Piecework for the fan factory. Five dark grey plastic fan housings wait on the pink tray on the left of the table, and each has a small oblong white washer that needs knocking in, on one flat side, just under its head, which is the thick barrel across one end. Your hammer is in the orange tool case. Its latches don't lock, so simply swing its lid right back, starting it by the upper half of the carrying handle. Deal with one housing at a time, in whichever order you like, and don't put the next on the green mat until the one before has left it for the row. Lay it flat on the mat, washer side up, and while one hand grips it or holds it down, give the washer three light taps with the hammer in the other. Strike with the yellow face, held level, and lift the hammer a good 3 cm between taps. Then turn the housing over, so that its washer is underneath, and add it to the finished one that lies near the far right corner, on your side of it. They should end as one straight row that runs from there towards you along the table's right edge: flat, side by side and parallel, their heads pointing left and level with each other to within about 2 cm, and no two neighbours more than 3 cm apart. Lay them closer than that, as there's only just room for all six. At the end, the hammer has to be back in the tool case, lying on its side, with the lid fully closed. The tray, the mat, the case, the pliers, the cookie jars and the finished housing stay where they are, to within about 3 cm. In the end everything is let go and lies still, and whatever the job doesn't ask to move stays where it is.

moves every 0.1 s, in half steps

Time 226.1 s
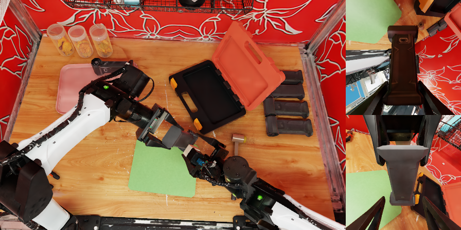C566 R515677305437534570555457571073 L504668309581548468554456571062

R460500534511494515500
R468490528511496515500
R473488524509498512500
R481480517509498512500
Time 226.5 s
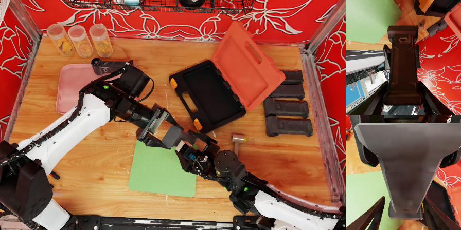C566 R510682310436533569555457572073 L504668309581548468554456571062

R489474511509498510500
R494480504506498508500
R496486502504498506500
R498490502504498506500
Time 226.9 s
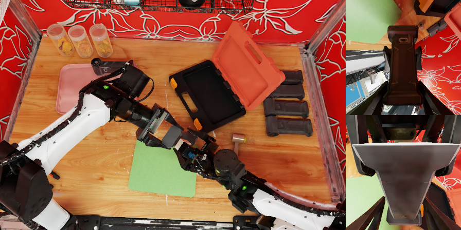C566 R509680310435531569556457571073 L504668309581548468554456571062

R498490502504498504500
R500494502
hold
hold
